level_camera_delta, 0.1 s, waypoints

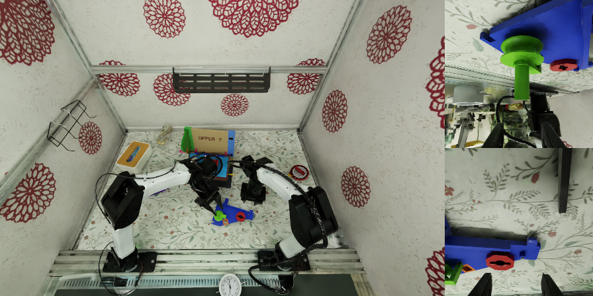R 120 796 350, -7 99 -10, 98 5 -19, 42. L -24 770 304, 52 72 -46, 71 -7 70, 33. Camera 879, 0 77 64, 100 0 0

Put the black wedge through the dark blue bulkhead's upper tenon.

R532511539521486495499 L500500500499501500501
